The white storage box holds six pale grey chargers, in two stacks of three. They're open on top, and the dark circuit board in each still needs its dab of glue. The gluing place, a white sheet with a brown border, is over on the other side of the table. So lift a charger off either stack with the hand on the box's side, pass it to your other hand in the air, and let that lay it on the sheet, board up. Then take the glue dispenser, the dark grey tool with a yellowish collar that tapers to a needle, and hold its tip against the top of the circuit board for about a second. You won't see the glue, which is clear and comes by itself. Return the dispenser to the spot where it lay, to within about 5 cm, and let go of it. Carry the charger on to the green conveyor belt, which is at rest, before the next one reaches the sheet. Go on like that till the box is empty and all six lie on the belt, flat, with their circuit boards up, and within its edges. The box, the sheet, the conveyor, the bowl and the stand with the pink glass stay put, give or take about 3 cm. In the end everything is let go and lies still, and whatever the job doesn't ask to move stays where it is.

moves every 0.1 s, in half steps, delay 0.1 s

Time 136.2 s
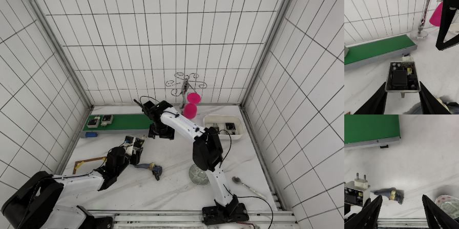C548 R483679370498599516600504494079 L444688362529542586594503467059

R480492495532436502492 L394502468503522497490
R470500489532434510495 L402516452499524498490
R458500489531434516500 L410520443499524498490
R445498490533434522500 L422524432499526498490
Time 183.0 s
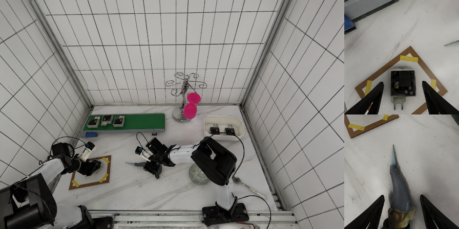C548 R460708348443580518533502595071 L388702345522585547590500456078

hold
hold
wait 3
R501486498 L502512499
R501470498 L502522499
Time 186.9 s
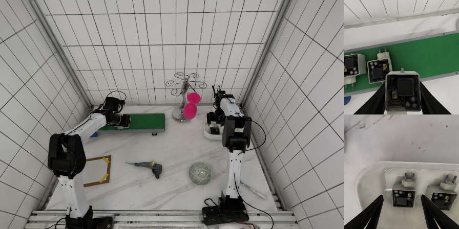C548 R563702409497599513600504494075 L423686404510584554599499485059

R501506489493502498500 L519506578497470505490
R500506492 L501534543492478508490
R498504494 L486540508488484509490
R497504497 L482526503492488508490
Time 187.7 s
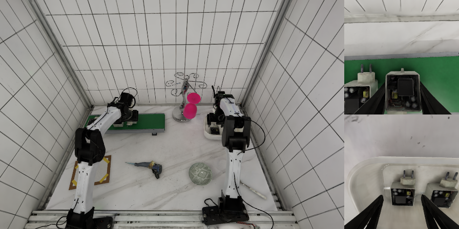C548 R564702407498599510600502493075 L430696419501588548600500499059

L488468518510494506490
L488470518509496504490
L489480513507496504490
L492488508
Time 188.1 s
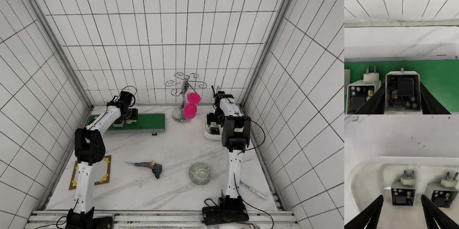C548 R564702407498599510600502493075 L429693421499586551600501501059

L495496503
L497496503
hold
hold
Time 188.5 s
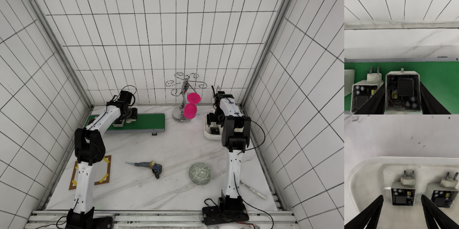C548 R564702407498599510600502493075 L429692421497586552600502502059

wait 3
R501508498504502499500 L502508501
R505514495506506498500 L502516501
R504526493504506499500 L502522501
R505520497504506499500 L502528501
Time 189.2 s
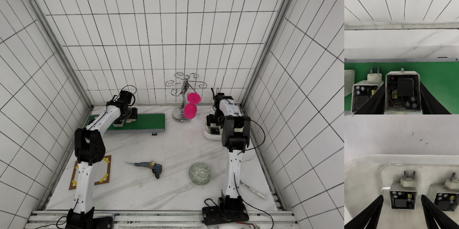C548 R563706406498600508600502492075 L429692422497585552600502502059

R506510507504504499500 L502532499
R506512507502504499500 L500532500
R505518503 L500526500500502500514
R505522503496502499500 L500522500498502501514
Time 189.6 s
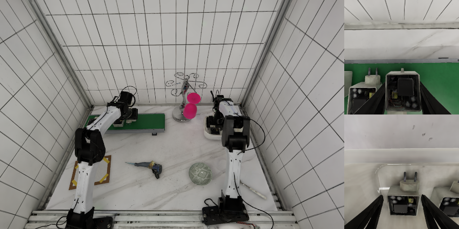C548 R563709406498600509600502491075 L429693422497585553600502502059

R504520501 L501518498498502501512
R504512501 L501516496
R506502498499502498495 L501502496500502500500
R506498498499502498495 L501490496502502499500
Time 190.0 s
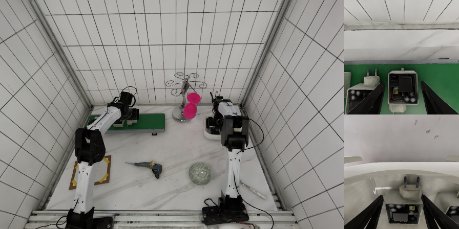C548 R563712406498600507600502490075 L429694423498585553600502502072

R506498498499502498493 L500468494506502498500
R506498498 L500444494510502497500
R504500499499500498475 L516418467520506497500
R504500499500500500477 L533388439531510494500
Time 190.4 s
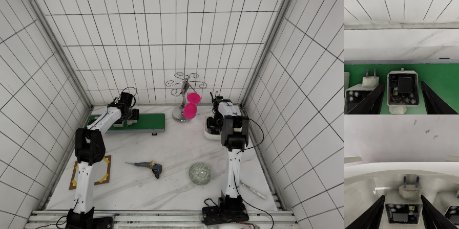C548 R564712406499600507599502490063 L429694422498585553600502502072

R504500499500500500487 L556394400541518491505
R502500499500500500487 L581402391551524490505
R502486499504500499487 L591428384555526489500
R502474499506500500490 L592446388553526490500
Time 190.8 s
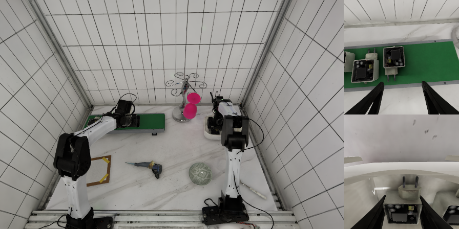C548 R564712406499600507599502490059 L436687402504578562600499494076

R502452499512500499490 L588454387553524490500
R502432499516500500490 L584448388555524487500
R501390502527500499490 L583444385557522487500
R503352510537500498490 L580442383556522485500
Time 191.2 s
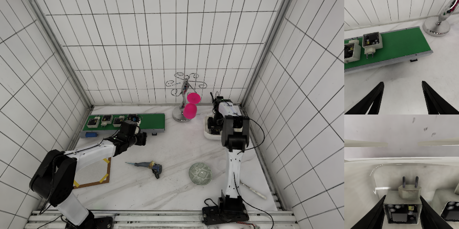C548 R564710405499600508599502490059 L450688378517566573598499478076

R499338482537506498490 L577446386552520486500
R496344453531514498490 L570450392548516485500
R481398399509526502490 L555452411542512487500
R467446368490534503490 L540456427536508486500
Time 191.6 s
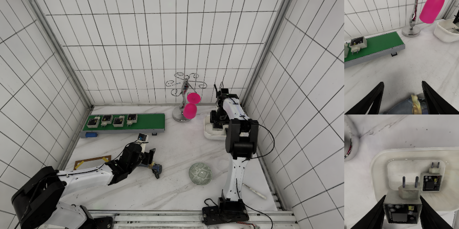C548 R564688402501597523599502486059 L464686357531550581593502463076

R433486352479536506490 L522460453530502488500
R408500357474536505490 L513464470524500489500
R380498385481532505490 L501468487516496491500
R366492410488530503490 L497474495512498493500
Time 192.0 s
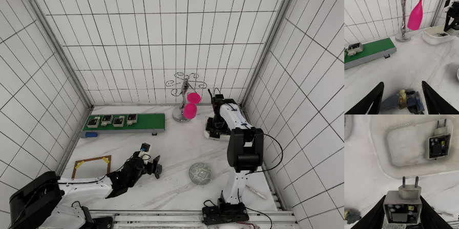C548 R553686380502599511596501472059 L470684348536540584591503459076

R353492440494524502490 L493480498509498495500
R350494459498522501490 L493484496507500496500
R349496476500520500490 L492488494
R349500493502518499490 L494488493
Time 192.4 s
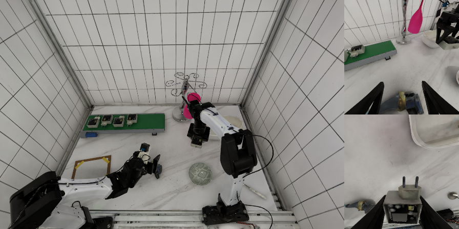C548 R527686371501600507595501467059 L470682349536537586592502461076

R349504499502516499490 L495490495
R351504499502514499490 L499490498
R362502496501514498490
R374500494501512498490
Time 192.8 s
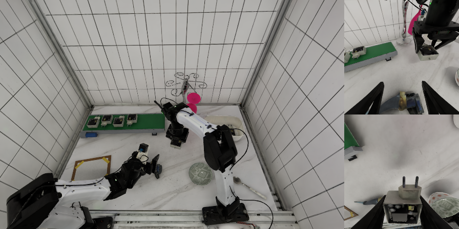C548 R500687371501600507594502465059 L469681348536534587592502461076

R403500493501512496490
R426500493498510494490
R459498492498510494490
R477498492498508494490
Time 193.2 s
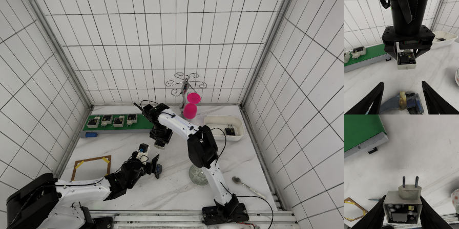C548 R481688371500600508593503463059 L469681348536534587592503460076

R497496490498506492490
R502496493500502494490
R505496495
R505498495
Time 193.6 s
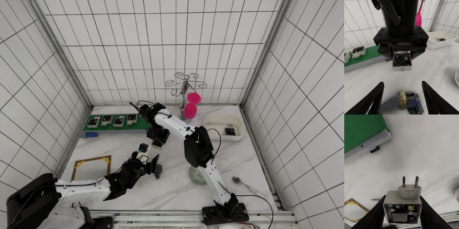C548 R479688371501600507592502460059 L469681348536534587592502460076

R505498495
R503498495
R503498495
R503498495
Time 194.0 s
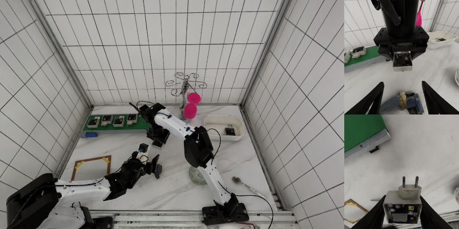C548 R479688371502600508592501460059 L469681348536534587592502460076

hold
hold
hold
L505506511
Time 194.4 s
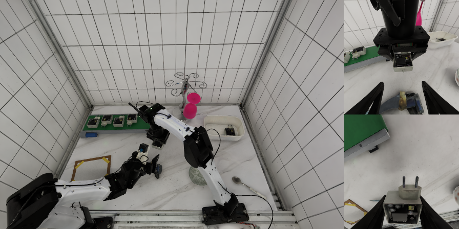C548 R479688370503600508592500461059 L469681348536534587592502460076

L511510524498498501500
L523518546
R500496500 L534522565500496500500
R499494502 L536514571
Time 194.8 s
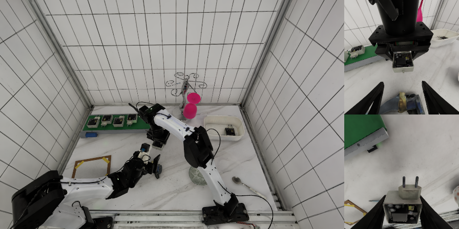C548 R480689370504600507592500461059 L470684351535537586592504461076

R498494501 L534506563503498495500
R499494502 L528498549502500493500
R499494502 L523496539503500495500
R499494502 L516498529
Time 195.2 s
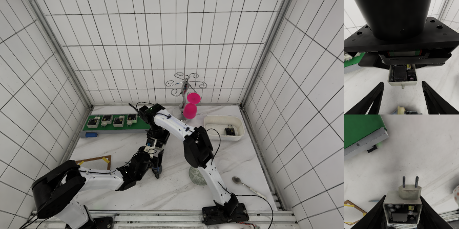C548 R480689370504600507592499461059 L474686358533537587593503463076

R498494501 L510500520
R499494502 L507502517501502498495
R499496502 L507500517501502498495
R498496501 L506502515501502498493
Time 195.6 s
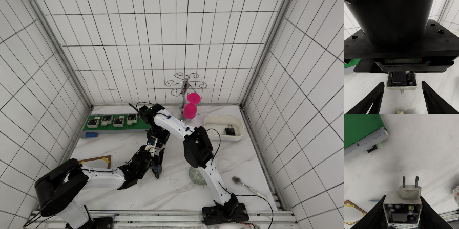C548 R480689370504600507592499461059 L475686360534536587593503463073

R498496501 L506504515
R499496502 L505502511500502500474
R499496502 L505498509501500498476
R498496501 L503494505501500498486
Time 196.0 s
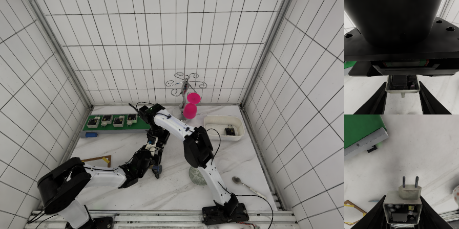C548 R480689370504600507592499461059 L475687361534536587593503463059

R498496501 L503494505501500498486
R498496499499500502522 L503494503499500498486
R496496499499500502522 L501496504
R498496499499500502516 L500496500
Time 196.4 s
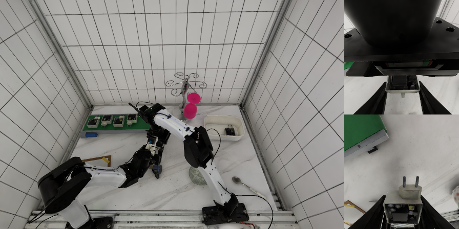C548 R480688371504600508592500461071 L476686362534535587593503462059

R499496498 L497502497
R503488503501500502500 L493506488
R507476511506500507500 L490508480
R510460520509500512500 L486512471
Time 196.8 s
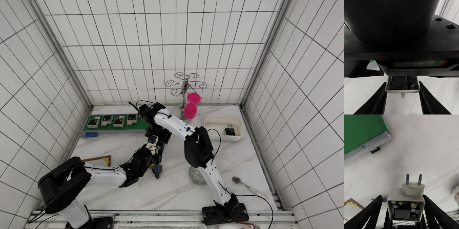C548 R479686371502600509592502461079 L476686362535535587592502462059

R511448526514500515500 L482512463
R513458524515490510500 L477502467
R513474524514482507500 L471488470505498497490
R510494514512468497500 L443474488509498494490
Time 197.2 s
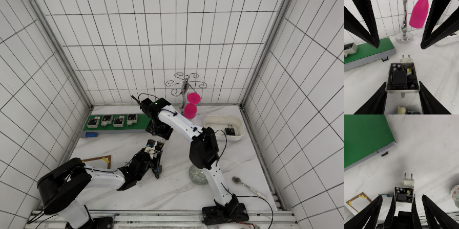C548 R480676373495599516592511462079 L473691358534540585592504461059

R508508508511456489500 L416470504509498494490
R507516504512448484500 L386468516509500494490
R509516504515444479500 L373468520509504494490
R504514501518442481500 L374472507507510496490
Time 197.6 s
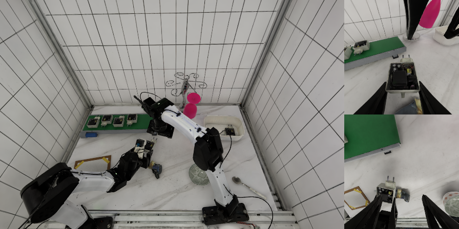C548 R482675372494598519597510480079 L458689360531539587594503466059

R498512499520438482500 L381478497507516496490
R489520489522436488493 L390488482506522498490
R479526485523434494493 L395502470504524499490
R470532481523432502495 L405512453502526501490
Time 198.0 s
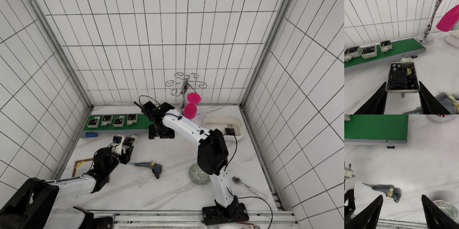C548 R482676368494597523600504509075 L432686363528536589595501470059

R458532484525432508500 L415516444501528502490
R452532484525432514500 L424520431500528500490
R445532482524432519500 L426524427500528500490
R440532477524430519500 L435532418500530500490
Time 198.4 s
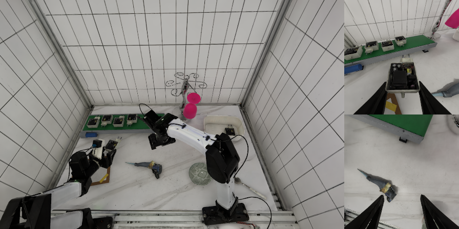C548 R480681362485595527592504539072 L409688357528535589595501470059

R437530475524430520500 L440536415499532498490
R437528473522430521500 L450540414501532498490
R438528471522430521500 L457548416501534496490
R438526471523430523500 L481554439503534495490
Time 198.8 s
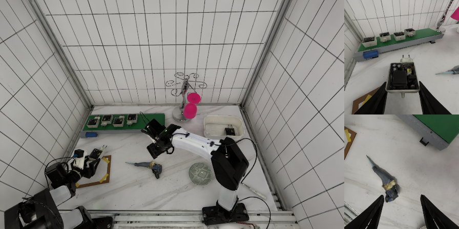C548 R475686356470591527575505566072 L390694346528538588595501469059

R439528467523428523500 L499554459507532496490
R441536466521432523500 L524548475512530497490
R441544466520434521500 L529540484512524497490
R450544476517450518500 L523520494515518500490
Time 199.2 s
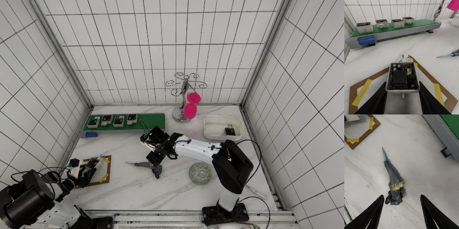C548 R470691350456587522551504586072 L386705340537540584592497461059

R459540486512464515500 L516510498515514502490
R468528498509478512500 L514502498515512500490
R475524500505486509500 L514502498510510497490
R482526501502490506500 L515500496507508496528
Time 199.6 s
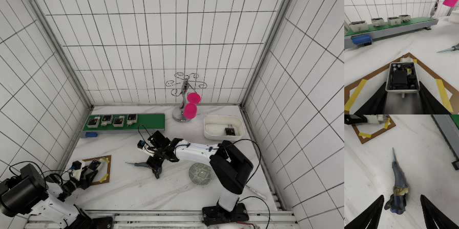C548 R466694347448583520537501593072 L386709340539538584590501457059

R487528497499492502500 L517498495505506495528
R491532496498492501500 L519498493502504493520
R493532496498494501500 L520498490502504491500
R495530495 L524500489499506490500
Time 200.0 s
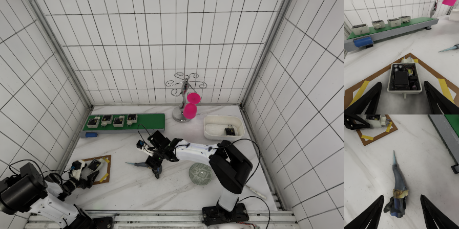C548 R465694348446582519535501594072 L385709341539536585590505457086

R497516497 L525502487499506488500
R494502502 L524502487497504488500
R496496501 L522504488497504488500
L516504491496502493500
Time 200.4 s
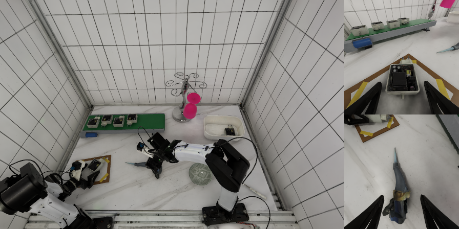C548 R464697347445582518533502594072 L386709341541535584589503455086

L507502496
L504502499
hold
hold
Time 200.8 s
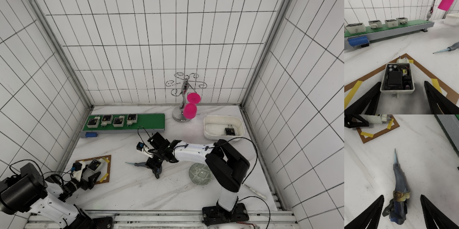C548 R464697347445582518533502594072 L388709340542535584589500455086

hold
R496512501499504498500 L496494499
R492524500499506498500 L493490498499500502500
R490544503499508498500 L484476494493500506500
R495560503499510498500 L471462491492500508500
